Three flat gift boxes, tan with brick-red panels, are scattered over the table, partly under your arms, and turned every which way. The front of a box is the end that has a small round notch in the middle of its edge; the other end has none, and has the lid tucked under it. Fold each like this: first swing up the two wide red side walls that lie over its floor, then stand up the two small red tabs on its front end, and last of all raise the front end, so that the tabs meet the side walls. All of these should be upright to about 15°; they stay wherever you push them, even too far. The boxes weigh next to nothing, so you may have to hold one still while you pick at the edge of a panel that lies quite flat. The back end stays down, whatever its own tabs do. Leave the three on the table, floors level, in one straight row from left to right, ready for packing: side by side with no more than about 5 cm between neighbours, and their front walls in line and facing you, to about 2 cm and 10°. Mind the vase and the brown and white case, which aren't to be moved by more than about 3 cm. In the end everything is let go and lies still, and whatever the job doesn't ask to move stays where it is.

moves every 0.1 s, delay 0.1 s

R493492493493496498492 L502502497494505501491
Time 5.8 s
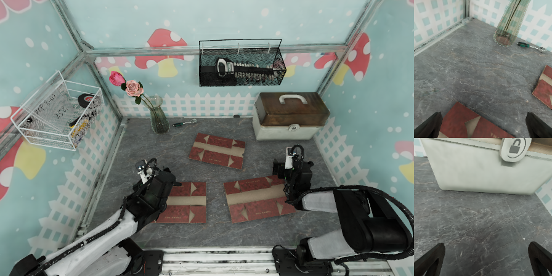C552 R596681357518539590598481489094 L447667331467548581587483546093

R486484485486491496492 L504505494487510501491
R482478480482487495487 L506506491482514502487
R478480479479485495491 L507504490480516502491
R476499473472484494486 L509505488478518502487
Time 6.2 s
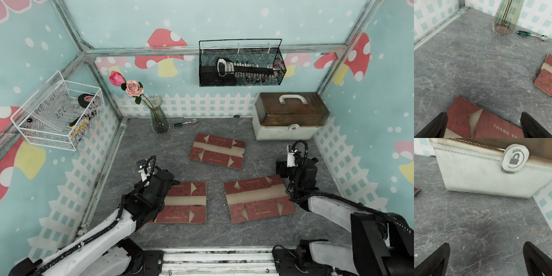C552 R593671354513545588597476498078 L449669329474558577591489539077

R475512467467483493491 L509507486477519503491
R475513465467483493487 L509508485476519503487
R476509464469483493491 L509509484476519503491
R477507464471484494487 L509511484475519503487
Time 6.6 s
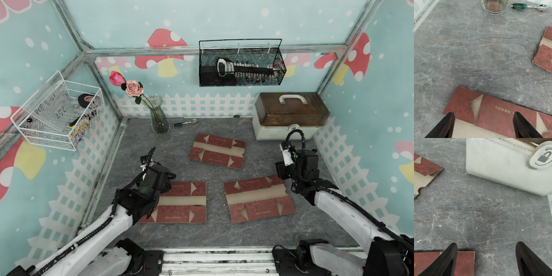C552 R587671348504565576595473518063 L450670327483571568596496528063

R478506464472484494491 L509511483475520503491
R478506464472484494487 L509510483475520502487
R479508464472484493491 L508508482476520502491
R479511464471484493487 L508508482476520502487
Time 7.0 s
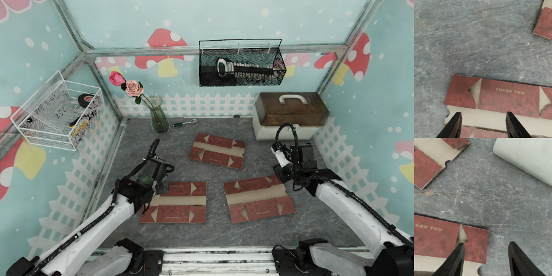C552 R579670340498582556587474541044 L453673324492586550599503509044

R480512462471484493491 L508507481476520502491
R481511463472484494487 L508507481476519501487
R481510463473484494491 L507506481476519501491
R483509464474485494487 L506505481477518501486
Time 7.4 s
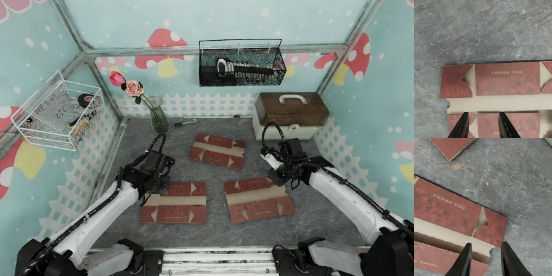C552 R572673332497594534578481560028 L455676320498595531599505491027

R484508467477487495491 L505504482479516501491
R488506471480489496495 L504503483482514501495
R493503477485493497500 L502501486487510500500
R494501481487494498491 L501500488489508500491
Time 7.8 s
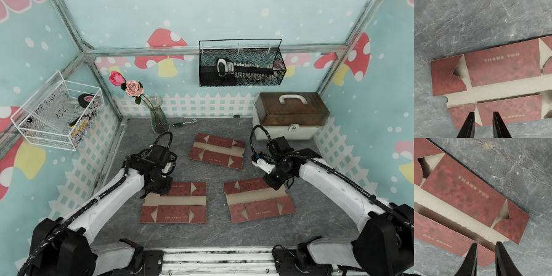C552 R568676326498599517570489571019 L457678318499599515597504477019

R494501482488494498491 L501499489490507500491
R493501483488494498495 L501499491490506500495
R493501483489494498500 L501499491490506500500
R494501484489495498500 L501499491490506500500
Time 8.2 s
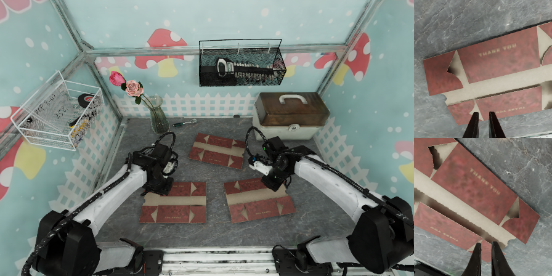C552 R566676324499599510566493574011 L457678317499600509596503472010

R494500484489495498500 L501499490491506500500
R495500485490496498500 L500498491492505500500
R497499487492473498500 L499498492493526500500
R499498489494451498500 L499497493495549501500
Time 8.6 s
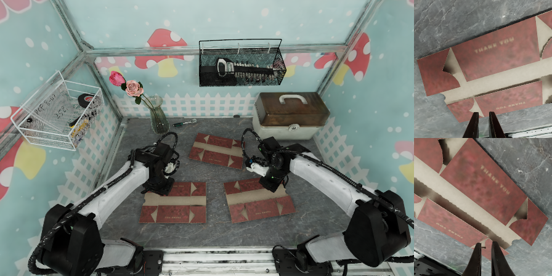C552 R564677322501600504562496578010 L458679316499600504594502465010

R500498490495432498500 L499497494496567501500
R499497491495423498500 L500497494496576501500
R499498491495441499500 L500497494496581501500
R499497491495463499500 L500497494496584501500
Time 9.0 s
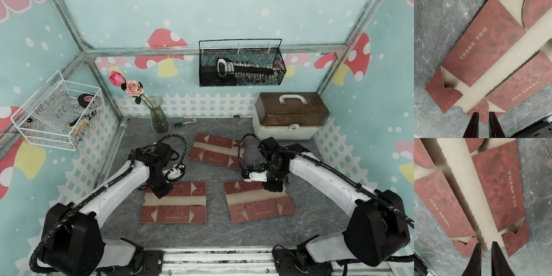C552 R564677322501600504510496599010 L457679316499600503559503419010

R499498491495480499500 L500497495496562501500
R500498491495490500500 L500497495496539500500
R500498491495494500500 L500497495496520500500
R500498491495496500500 L500497494496511500500
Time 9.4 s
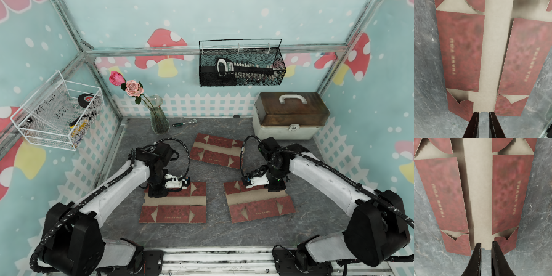C552 R564677321501600503486497599010 L457679316499600503505503400010

R500498492495498500500 L500497494496506500500
R500499494496500500500 L500497494496503500500
R500500495 L500498494497502499500
R500500497 L500499495
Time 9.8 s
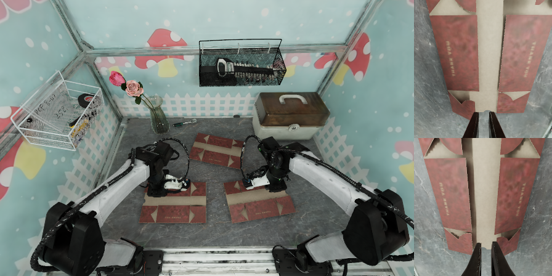C552 R564677320501600500484500599010 L457678315499600501499501400010

L501500496
L501500498
hold
hold
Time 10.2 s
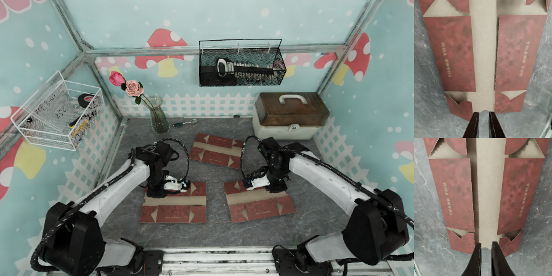C552 R564677319501600499484501599010 L457678314499600499498499400010

hold
hold
R496514500 L503509500
R493527498 L506518499500499500500
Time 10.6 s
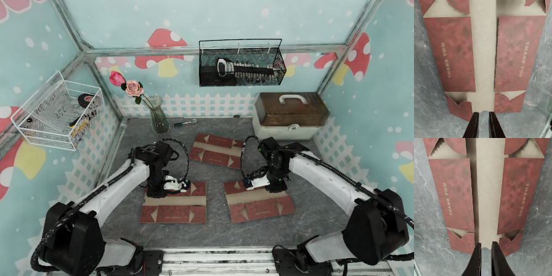C552 R564677319501600499485501599010 L457678314500600499498499400010

R491540497 L509527498
R491545497501500500500 L510533497
R493538503 L512534499501498500500
R495530506504500501500 L513532501
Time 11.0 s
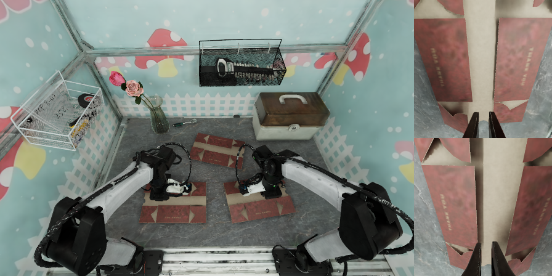C552 R562687316502600496484504599010 L459685313499600498499498400010

R497523508504500502500 L510529502502498500500
R498520506503500501500 L507526503
R499517503 L504522503
R500514502 L502519502
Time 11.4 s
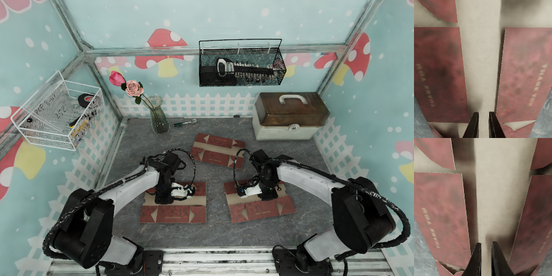C552 R561694318502600498484502599010 L461693313499600498500498400010

R500510500502500501511 L502516501
R501507500501500501511 L502514500
R501506499501500500521 L501513499
R501504499501500500515 L501513498
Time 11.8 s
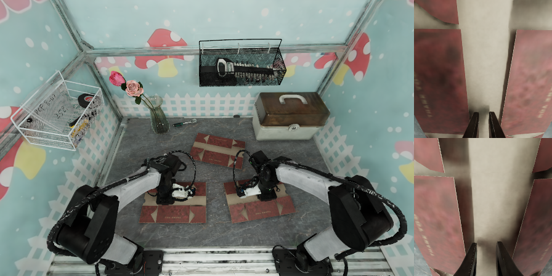C552 R561696318501600499484501599024 L461696314500600499501499400010

R502504498500500500508 L500511498
R502504498 L500509497
R502501498498500499500 L500507497
R502497497495500499500 L500506496
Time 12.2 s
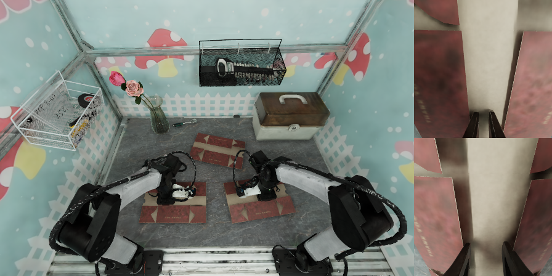C552 R561696319501600499484501599034 L462698314500600500501500400010

R502494497493500499506 L500506496
R502491496492500499506 L500506496
R501489495492500499512 L500505497
R501490495492500499509 L500503499
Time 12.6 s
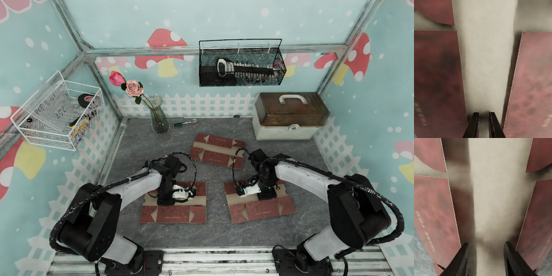C552 R561694319502600496484504599040 L462698314500600499501499400010

R501491494492499500514 L500503499
R501492494493499500510 L500503499
R501494492493499500518 L500503499
R502497491494500500512 L500502499
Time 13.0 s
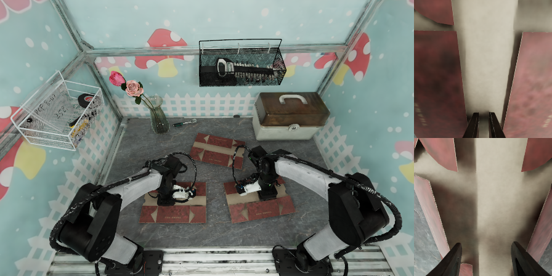C552 R560691318503600491484509598058 L462698314499600499501499400010

R503496491495500500511 L500502499
R503495491495500499505 L500502499
R504494488496499499513 L500502499
R504493486497499499511 L500502499
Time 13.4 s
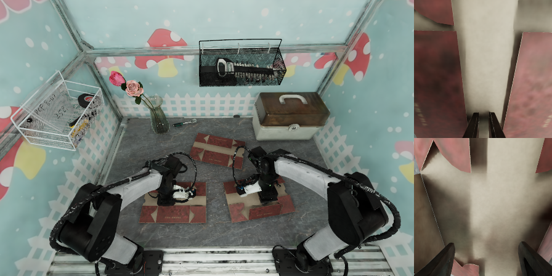C552 R561691316503599488484513598076 L462698314499600500501500400010

R505491483498500500514 L500502499
R506489479498500500509 L500502499
R504489480499500500505 L500502499
R503491482 L500502499
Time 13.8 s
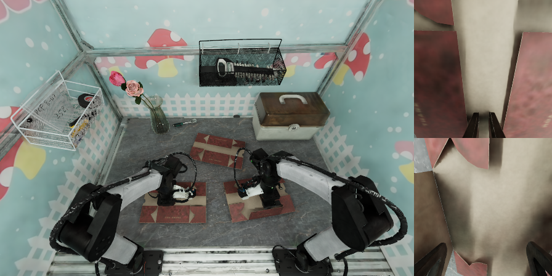C552 R562690313503599487484513598090 L462698314499600500501500400010

R503494486 L500502499
R503495490 L500502499
R502484496503500500490 L500502499
R501475500506500501490 L500502499
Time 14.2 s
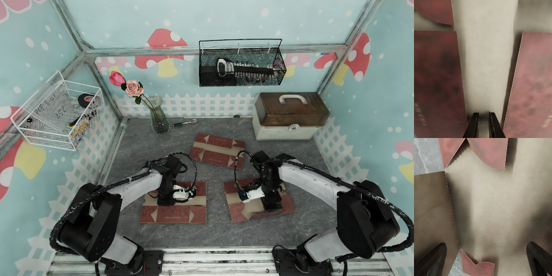C552 R562689310503599487484513598086 L462698314499600500501500400010

R501472502508500501494 L500502499
R501477508507500501482 L500502499
R501484513506500499482 L500502499
R501488515504500499490 L500502499
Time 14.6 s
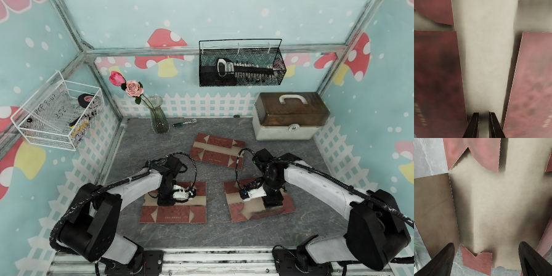C552 R561684311500600493484507598068 L462698314499600500501500400010

R502490514504500498500 L500502499
R502492513503500498500 L500502499
R503494512503500498500 L500502499
R502494513503500498500 L499502498
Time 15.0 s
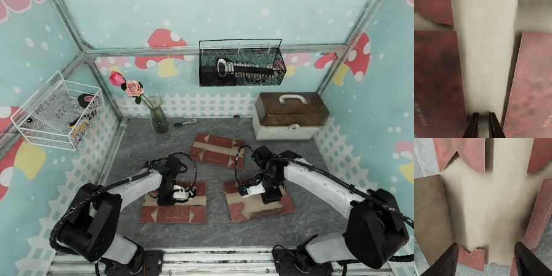C552 R560682314500600496483504599063 L462698314499600500501500400010

R502493514503500499500 L499502499
R502493513503500499500 L500502499
R503494511503500499500 L500502499
R503495508 L500502499
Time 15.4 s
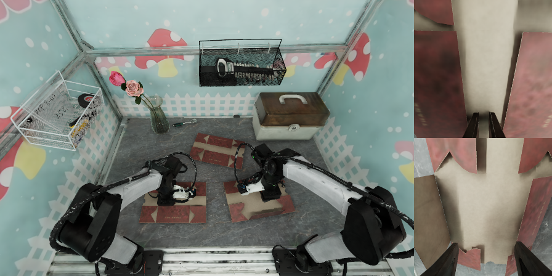C552 R560682316500600497484503599063 L462698314499600500501500400010

R504495508 L500502499
R504495508 L500502499
R504495508 L499502499
R503496506 L500502499
R502498503 L500502499
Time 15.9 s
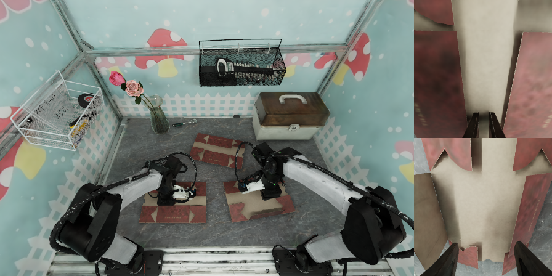C552 R560681318500600499484501599063 L462698314499600500501500400010

L500502499
L500502498
L500502499
L500502499
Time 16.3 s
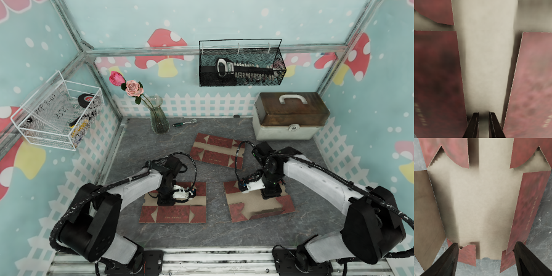C552 R561681318501600500483500599063 L462698314499600500501500400010

L500502499
L500502499
R500501507507500501500 L500502499500500500511
R500502515514500502500 L500502499500501500511
R500503522521500503500 L500502498499501500520
R499502526526500505500 L500502495498501500514
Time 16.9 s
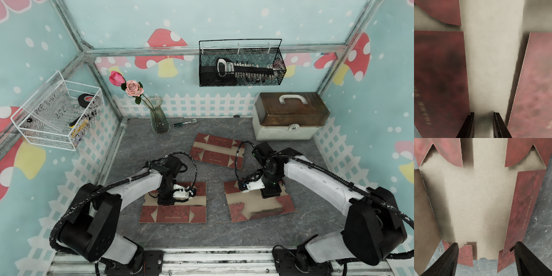C552 R561682320501600507483493598063 L462698314499600501501501400025

R498500532528500505500 L500502496498501500509
R496499535530500506500 L500502497
R495510534523500505500 L500497498498501499500
R495521531516500504500 L500491498496501499500
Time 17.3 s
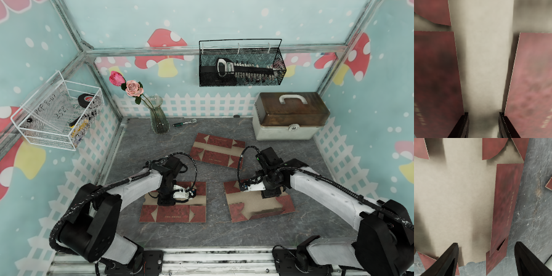C552 R562684325498597526483474595063 L462698314499600500501500400032

R494524528511500503500 L500487497495501499500
R494526524508500502500 L501483497494501499500
R494516517507500502500 L501479497495501499508
R495506513506500502500 L500478499496501499508
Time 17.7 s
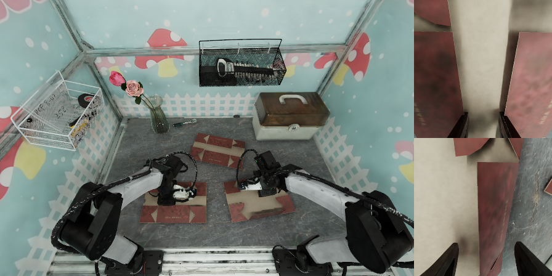C552 R561692331497595532484468593063 L462697313499600497500497400033

R496499511505500502500 L500478498497501499513
R497498510504500502500 L500478498497501499511
R498495510501500501500 L500479498498501498517
R497491512499500501500 L500481498498501498513
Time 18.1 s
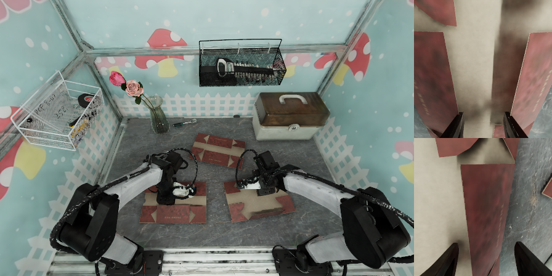C552 R561693333496594533484466593063 L462691313498600494500494400047

R496488513495500500485 L500485496497500498521
R496490510489500499485 L500488495495500499515
R496494507485499499482 L500487494494500499514
R497496503482499499489 L500486494494500499507
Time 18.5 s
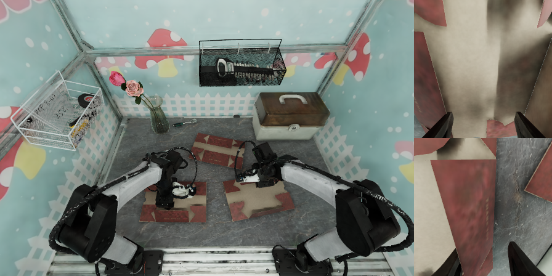C552 R560689339498596529484471594046 L462690311498599490500490401070

R498498500481499499488 L500486490496500498516
R498499498479499499493 L499486487498500498513
R498501495479499499489 L499486483499500499509
R498502493478499498493 L499485479
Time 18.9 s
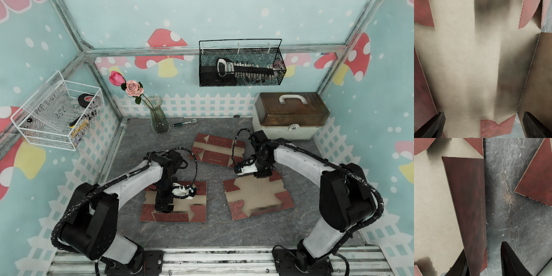C552 R559687344500599514484486598030 L462690309498599486500486401087

R499503488483499499489 L499485480
R499503486489499500493 L499486483
R500502484493500501500 L498488489
R499501488495500501500 L498489493
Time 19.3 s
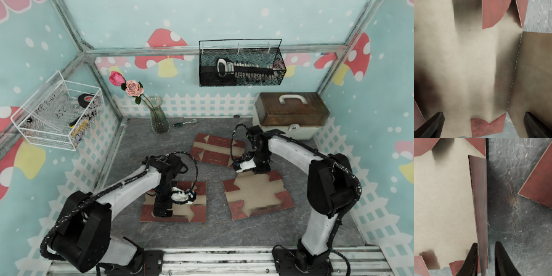C552 R559688344503600500484500599018 L462688304498599486500486401089

R499501491496500502482 L498481499505499499491
R498501492497500502482 L499474504510500498491
R498501494 L498474511511500499485
R499502493 L497478515509500500490
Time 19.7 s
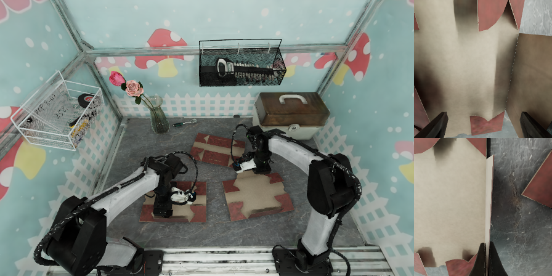C552 R559688343502600499483501599001 L463686304500599490499490401078

R499502494 L496483518506499501495
R500502495 L497485516505500501500
R500502495 L497487515505500501490
R500502495 L496488514504500501490
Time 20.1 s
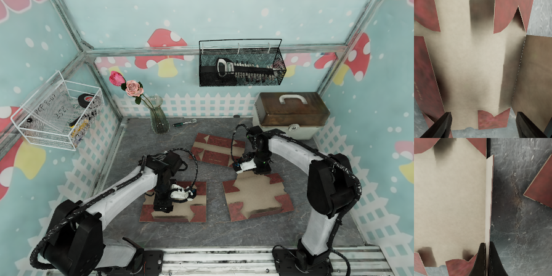C552 R559688343502600499483501599001 L463684307500600494500494400067

R499502495 L497487516505500500495
R500502495 L497487518505500500500
R500502495 L497487518505500500500
R500502495 L497487517505501500500
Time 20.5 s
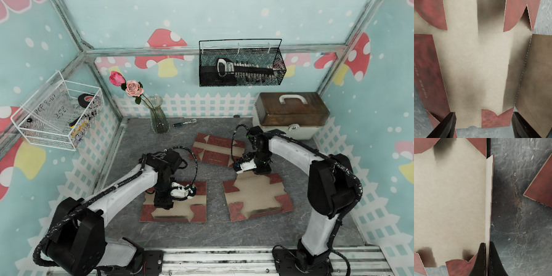C552 R559688343502600500483501599001 L463684310499600495500495400062

R499502495 L497487515505501500500
R499502496 L498487512505501500500
R499502496 L498488510505500500500
R500502496 L498488509504500500500
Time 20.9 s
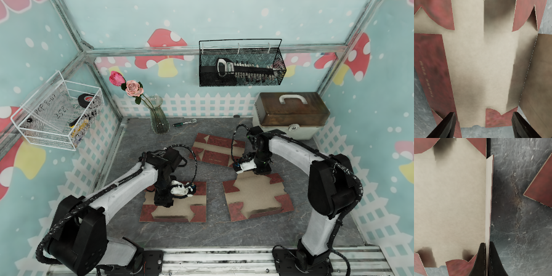C552 R559688343502600500483501599001 L463683311500600496500496400062

R500502496 L498488509504500500500
R500502496 L498488509504500500500
R499502496 L497490507503500500500
R500501496 L497493502
R500501496 L497496499
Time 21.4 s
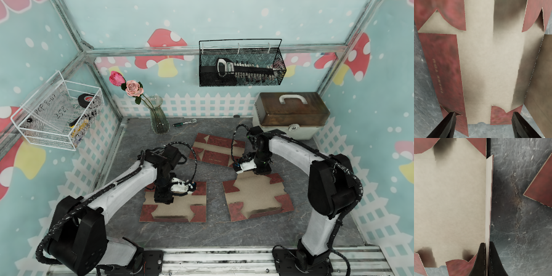C552 R559688343501600500483501599001 L463681314500600499500499400062

R500501496 L499497498
R500501496 L500497500
R500501496 L500497500
R500501496 L500498501
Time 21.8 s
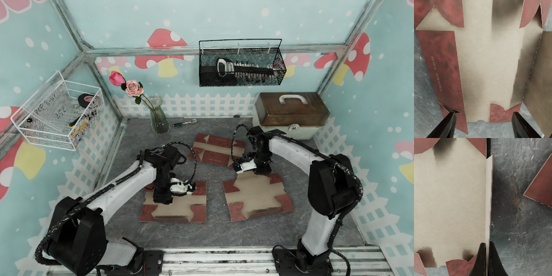C552 R559688343501600500483501599001 L462681313499600498500498400062

R500502496
R499501496
R499501496
R500501496
R514501494 L500502504507501499500
R529500492 L500503508513501497500
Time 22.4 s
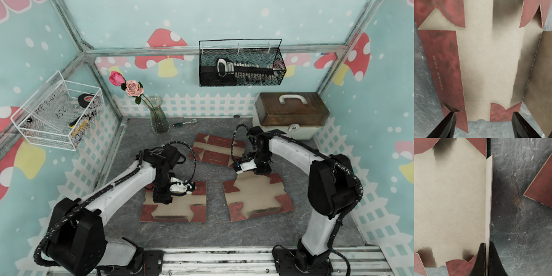C552 R559688343501600499483501599001 L462680314500600500500500400062

R535501491 L499505509515501497500
R546502494499500496500 L499507511517501496500
R553503499500499492500 L500509515518502496500
R554504502501499490500 L500509514517501496500
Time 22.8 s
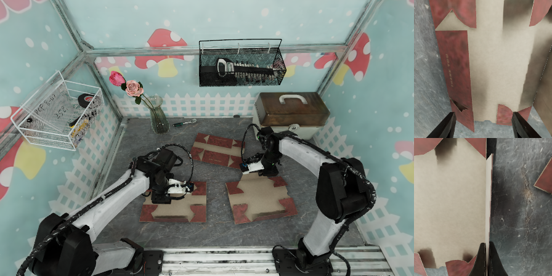C552 R565687339490599495484503599001 L461681315504599516499516401062

R558505505502505487500 L501508518520501495500
R500500500500500500500 L500500500500500500500
R500500500500500500500 L500500500500500500500
R497501502501498497500
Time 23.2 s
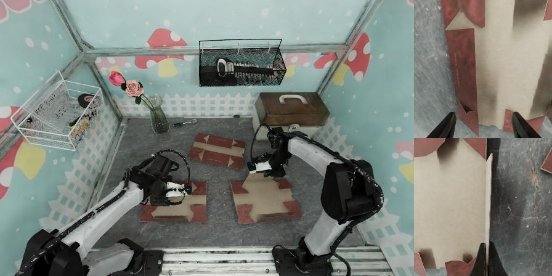C552 R568686338485599493487505599001 L461680316506597524499524403062

R500501504502499497500 L501505499
R500501504502499497500 L500505498
R500501504502499497500 L500505498
R504496506503498492522 L501508502504500499468
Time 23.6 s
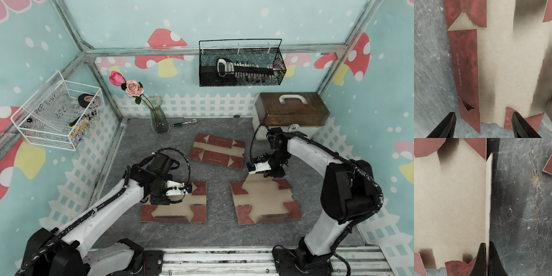C552 R568686337485599493487505599001 L461680316506597524499524403062

R507490508505497486522 L501511507508500498468
R517491514508496483515 L501513511512501497514
R528492527513496481500 L503511516515501496530
R540493534515497484500 L503508520521501494516
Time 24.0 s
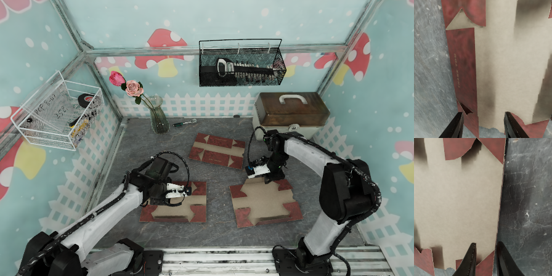C552 R568687332491599485485513598022 L460683316507595529498529404052

R547493536516497487500 L502505523525501493500
R545493535515504489500 L502513527521501495500
R539493533514509489500 L504520531515501496500
R536493531514514490500 L505523532509500498500
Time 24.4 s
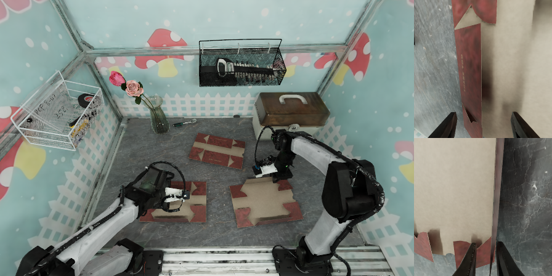C552 R579687334495599486491513599022 L460689321512588545499546411060

R539492530513519490500 L505523528507500498500
R543492529513523489500 L506513521507501498500
R544492528513525489500 L505505515506501497500
R542492526512525488500 L504501511504501498500
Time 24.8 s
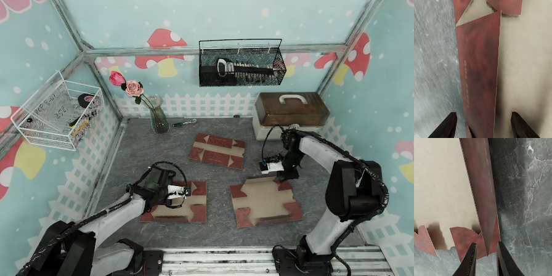C552 R587687334494599486513514598022 L460694326512586549499549413060

R542492525512525488500 L503502508
R540491525512526488500 L503499506
R540491524511526488500 L504493507
R538491523511526487500 L504490509498500498487
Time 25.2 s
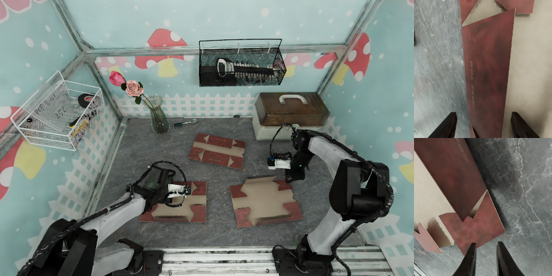C552 R595687334493599487539515591022 L460694327511586549499550413060

R537491523510526487500 L504489510494500498487
R535491522510526487500 L504491511487500498481
R535491522510527487500 L504496509480501498487
R534491522510527487500 L504500506476501498485
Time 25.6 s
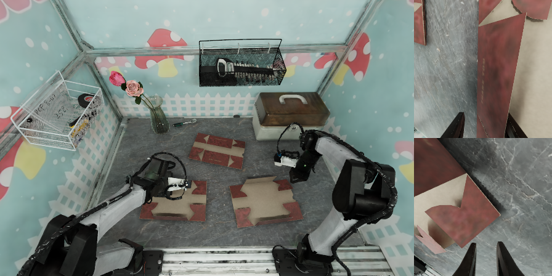C552 R600687333492599487562515577022 L460689333511590543500543410036

R532491521509527487500 L503503502474502498491
R530491521509527487500 L503506499472502499491
R529491521509527487500 L503507497471502499495
R527492521509527487500 L503508494471502498493
